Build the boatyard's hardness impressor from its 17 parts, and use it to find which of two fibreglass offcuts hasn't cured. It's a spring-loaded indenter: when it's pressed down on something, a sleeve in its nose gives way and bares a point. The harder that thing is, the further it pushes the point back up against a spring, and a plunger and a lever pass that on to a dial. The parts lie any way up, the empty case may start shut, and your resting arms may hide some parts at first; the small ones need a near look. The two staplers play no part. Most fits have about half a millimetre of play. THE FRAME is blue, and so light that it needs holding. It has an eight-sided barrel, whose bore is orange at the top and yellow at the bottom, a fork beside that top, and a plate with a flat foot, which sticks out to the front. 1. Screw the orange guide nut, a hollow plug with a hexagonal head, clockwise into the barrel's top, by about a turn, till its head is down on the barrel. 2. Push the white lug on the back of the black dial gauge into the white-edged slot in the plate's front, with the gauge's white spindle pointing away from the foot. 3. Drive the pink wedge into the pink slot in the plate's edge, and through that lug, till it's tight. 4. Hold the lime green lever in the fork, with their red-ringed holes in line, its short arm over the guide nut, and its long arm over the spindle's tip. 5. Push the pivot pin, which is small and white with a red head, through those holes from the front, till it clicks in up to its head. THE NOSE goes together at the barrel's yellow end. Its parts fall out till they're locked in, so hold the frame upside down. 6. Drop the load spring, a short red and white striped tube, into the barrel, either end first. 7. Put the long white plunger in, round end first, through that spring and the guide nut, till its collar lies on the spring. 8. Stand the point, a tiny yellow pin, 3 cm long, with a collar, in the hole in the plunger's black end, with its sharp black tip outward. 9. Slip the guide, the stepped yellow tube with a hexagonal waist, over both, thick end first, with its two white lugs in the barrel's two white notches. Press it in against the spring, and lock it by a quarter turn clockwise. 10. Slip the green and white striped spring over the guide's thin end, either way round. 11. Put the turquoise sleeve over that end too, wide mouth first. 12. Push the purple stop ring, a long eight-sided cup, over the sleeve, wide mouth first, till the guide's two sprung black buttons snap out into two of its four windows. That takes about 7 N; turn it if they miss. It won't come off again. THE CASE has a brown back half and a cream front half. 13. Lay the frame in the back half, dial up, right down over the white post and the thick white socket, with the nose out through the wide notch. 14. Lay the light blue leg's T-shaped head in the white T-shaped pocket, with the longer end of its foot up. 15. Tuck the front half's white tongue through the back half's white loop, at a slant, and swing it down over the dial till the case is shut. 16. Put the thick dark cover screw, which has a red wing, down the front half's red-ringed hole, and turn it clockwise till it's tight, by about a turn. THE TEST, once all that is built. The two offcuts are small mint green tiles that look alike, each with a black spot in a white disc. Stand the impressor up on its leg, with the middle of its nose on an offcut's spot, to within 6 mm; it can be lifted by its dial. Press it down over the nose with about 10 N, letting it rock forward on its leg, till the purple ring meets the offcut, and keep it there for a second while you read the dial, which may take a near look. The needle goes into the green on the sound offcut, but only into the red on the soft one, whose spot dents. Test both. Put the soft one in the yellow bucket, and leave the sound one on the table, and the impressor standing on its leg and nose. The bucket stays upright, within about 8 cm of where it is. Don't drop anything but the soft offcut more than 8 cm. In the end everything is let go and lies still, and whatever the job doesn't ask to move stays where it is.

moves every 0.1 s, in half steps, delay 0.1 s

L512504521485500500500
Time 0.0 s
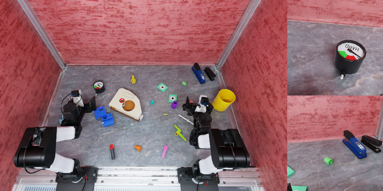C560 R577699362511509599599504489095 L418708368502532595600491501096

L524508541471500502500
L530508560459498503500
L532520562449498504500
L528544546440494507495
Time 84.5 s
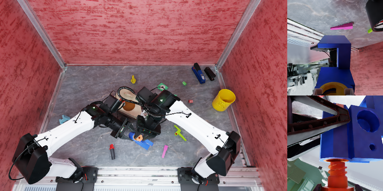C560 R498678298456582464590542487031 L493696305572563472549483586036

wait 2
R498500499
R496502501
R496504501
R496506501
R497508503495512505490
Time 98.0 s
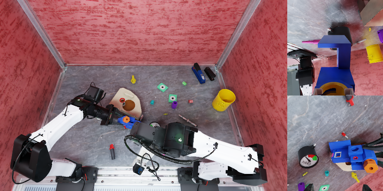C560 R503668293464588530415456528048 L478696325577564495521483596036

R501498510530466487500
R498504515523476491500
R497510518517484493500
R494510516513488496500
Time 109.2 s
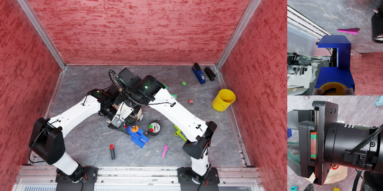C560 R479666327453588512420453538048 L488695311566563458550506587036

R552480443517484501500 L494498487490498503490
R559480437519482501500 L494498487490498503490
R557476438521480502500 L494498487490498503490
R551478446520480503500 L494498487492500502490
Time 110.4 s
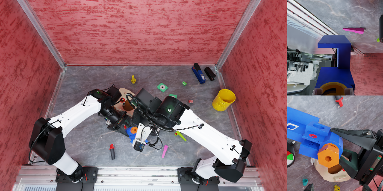C560 R496668309456589514413454516048 L488694309565562455550510586036

R514498484509494504500
R514498484509494504500
R513498486509494504500
R510494491507496504500
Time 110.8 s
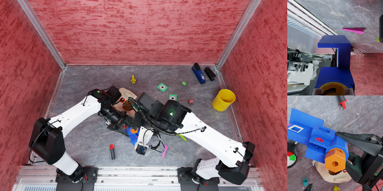C560 R498670307456589514412455513048 L488694309565562455550510586036

R507490494506498507500
R505490495506498507500
R505490495505498505500
R507490494505498505500
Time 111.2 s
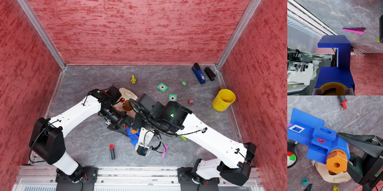C560 R498670307456588515412454511048 L488694309565562455550510586036

R505490495
R503494497
hold
hold
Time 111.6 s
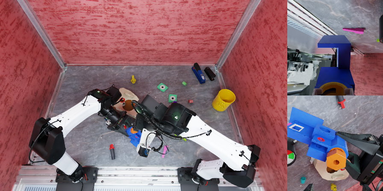C560 R499668306454587516413452510048 L488694309565562455550510586036

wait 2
R490520503498502501500
R485534506499504502500
R483536507
R481526507501504504500
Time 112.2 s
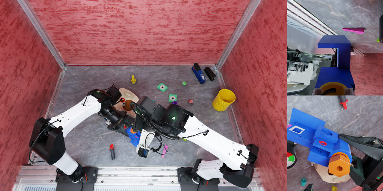C560 R498673306455588516412453510048 L488694309565562455550510586036

R480514510502504506500
R482514509502504506500
R484514509501504504500
R487512506
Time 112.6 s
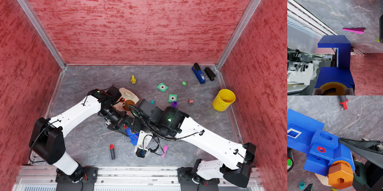C560 R496676307454587517413452510048 L488694309565562455550510586036

R487512506
R487514506
R487518506
R487514506
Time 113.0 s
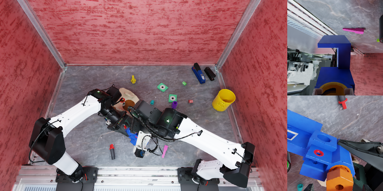C560 R495678307453587517413451509048 L488694309565562455550510586036

R491512505
R493510504
R495510504496504499500
R495512504496504499500
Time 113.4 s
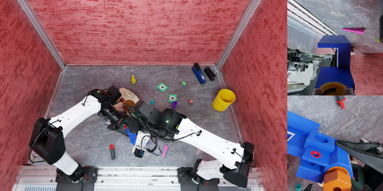C560 R494678308452586518414450509048 L488694309565562455550510586036

R497512503496504499500
R497510503
R499506502
hold
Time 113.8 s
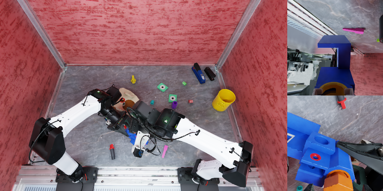C560 R494680308453586518414451511048 L488694309565562455550510586036

hold
hold
R499498498500500500460
R499498498500500500460
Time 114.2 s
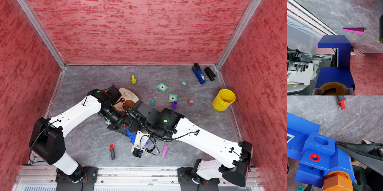C560 R493680308453586518414451511038 L488694309565562455550510586036

R499498498500500500473
R500498500500500500474
R500498500500500500474
R500498500500500500474
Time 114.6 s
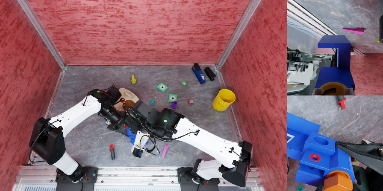C560 R493680308453586518414451511027 L487694309565562455550510586036

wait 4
R498502501492514502490
R496508501485528504490
R496506501470552511490
R496506501460572513490
R496506501447596519490
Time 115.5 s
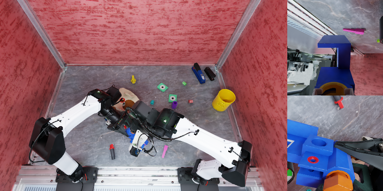C560 R493680308453587518418450528027 L487694309565562455550511586036

R496504501436614523490
R497504503430626526490
R496504501427634527490
R496502499425636528490
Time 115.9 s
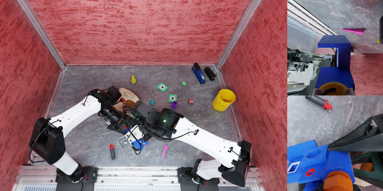C560 R493680308454587518452459577027 L487694309565562455550511586036

R496504501425638528490
R496502501425638528490
R496502501425638528490
R496502501425638530490
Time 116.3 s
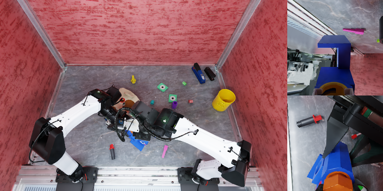C560 R493680308455588517516489598027 L487694309565562455550511586036

R496502501425640530490
R496502501425640530490
R497500503425640530490
R499500504427640529490
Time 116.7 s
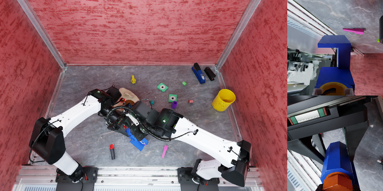C560 R493681308455588516573526563027 L487694309565562455550510586036

R499500504427640527490
R499500502427640527490
R501500504427640527490
R501500504427638527490
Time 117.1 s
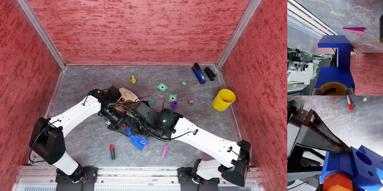C560 R493681308454588515588547492027 L488694309565561455550510586036

R501500504427638527490
R501500504447600519490
R501500502470562513490
R501500502487532506490
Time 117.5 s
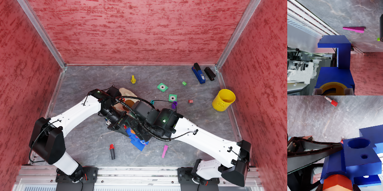C560 R493681308454587515560543432027 L488694309565561455550510586036

R503500503495516504490
R501500502499508502490
hold
hold
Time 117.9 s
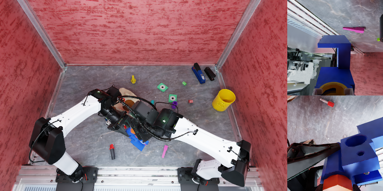C560 R493681308454587515551540424027 L488694309565561455550510586036

hold
hold
R502498501
R504496501
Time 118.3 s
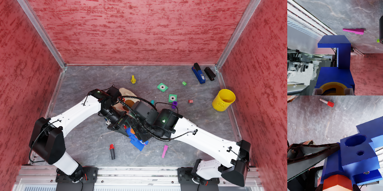C560 R493681308453587515551540424027 L487695309565562455550510586036

R504496501
R504496501
R504496501
R502496501
R502498499
hold
R502498499502500499518
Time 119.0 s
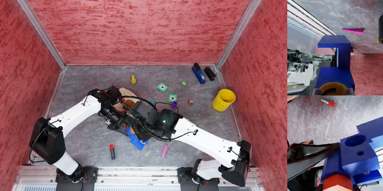C560 R493681308453587516551541424027 L488694310565562456550510586036

R502498499500500500518
R502500499500500500516
hold
R498506501
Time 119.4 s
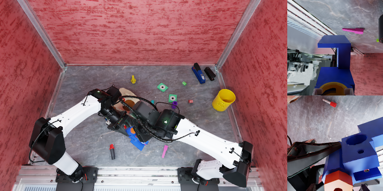C560 R493680308453586517551542425044 L488694310565562455550510586036

R498506501
R500504500
R500502500
R500500500520460490500
R500500500541422484500
R498498501560390479500
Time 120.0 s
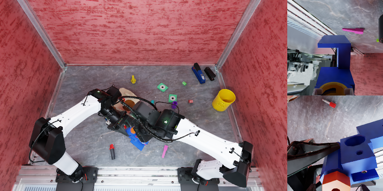C560 R494680308454587516558544431044 L488694310565562455550510586036

R497498503568374476500
R497498503574366475500
R497498503576362474500
R494498502576360474500
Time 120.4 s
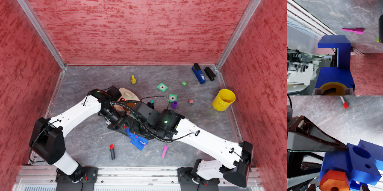C560 R494680308454587516587548491044 L488694310565562455550510586036

R494498502578358474500
R494498502578358474500
R495496504578358474500
R495496505578358474500
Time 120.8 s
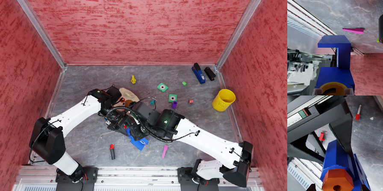C560 R494680307455588517573526563044 L488694310565562455550510586036

R493496506578358474500
R491496505576358476500
R491494505576358476500
R491494505576358476500
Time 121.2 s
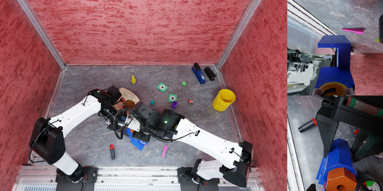C560 R494681307455588517516489598044 L488694310565562455550510586036

R489494505576358476500
R489494505576358476500
R488494503576358476500
R488494503576358476500
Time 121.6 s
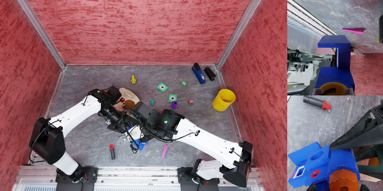C560 R494681307455587518449458575044 L488694309565562455550510586036

R488494503576358476500
R489494505554398485500
R488494503533436491500
R488494503514468498500
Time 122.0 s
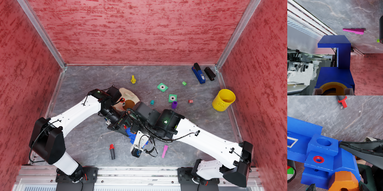C560 R495681308454587518414452517044 L487694309565562455550510586036

R488494501506484500500
R488494503501492502500
R488494501
R490496501
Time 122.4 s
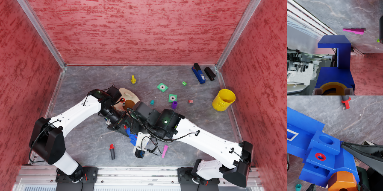C560 R494680308454587518412452506044 L487694309565562455550510586036

R493498498
R495500497
hold
hold
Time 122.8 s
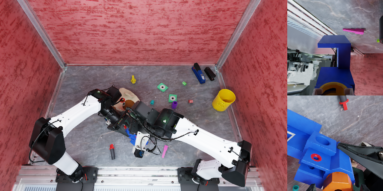C560 R493680308453587517412452505044 L487694309565562455550510586036

hold
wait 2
R501500504499502498500
R500504506499502496500
R501504504
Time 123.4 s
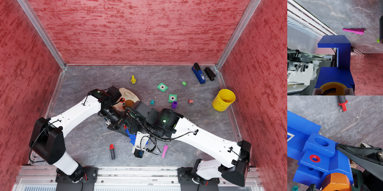C560 R493680308453587516413452505044 L487694309565562455550510586036

R504506501
R508504500499500496460
R508502500499500496460
R502500499499500498471
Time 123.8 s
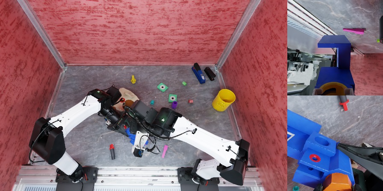C560 R493680308454587516412453505030 L487694309565562455550510586036

R502500499499500498471
R502502501499500498471
hold
hold
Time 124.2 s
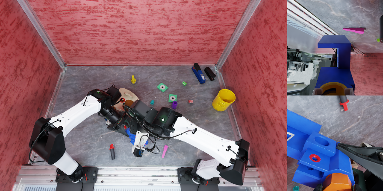C560 R493680308454588516412453506030 L487694309565561455550510586036

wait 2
R500506500492514502490
R498510501487528504490
R498510501472554510490
R499508502460576513490
R498510501447602517490
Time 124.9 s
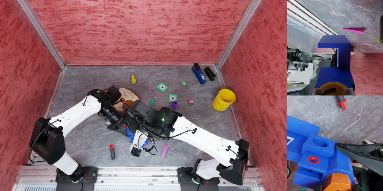C560 R493680308454588516415452520030 L487694309565561455549511586036

R498510501435622521490
R498508501430634524490
R498508501426640525490
R498508501424644526490
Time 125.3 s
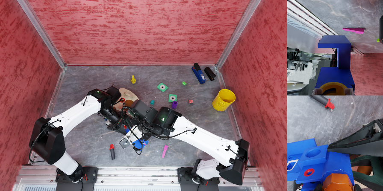C560 R493680308455588517445458572030 L487694309565561455549511587036

R499508498422646526490
R499508498420648527490
R500500500500500500490 L502502506
R500500500500500500490 L505500511505498496490
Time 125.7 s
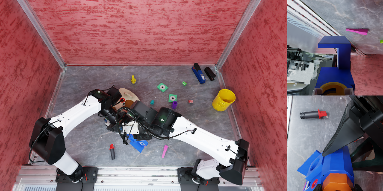C560 R493681307456589515490479597031 L487694308564561454550513586036

R498500501504492499490 L505500511505498496490
R496498493
R495498491
R495498491
